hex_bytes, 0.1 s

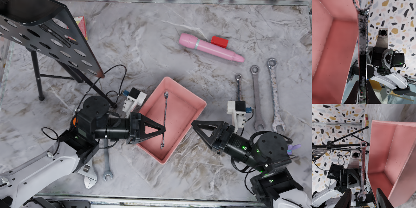R 105 612 101, -83 21 51, 20 98 -9, 37. L 5 623 92, 97 23 0, 23 -97 9, 12. Camera 755, -1 97 26, 100 1 0

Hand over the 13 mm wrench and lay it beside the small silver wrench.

7DC7DE83C81C7F47F398E7F980F806808806808FFF
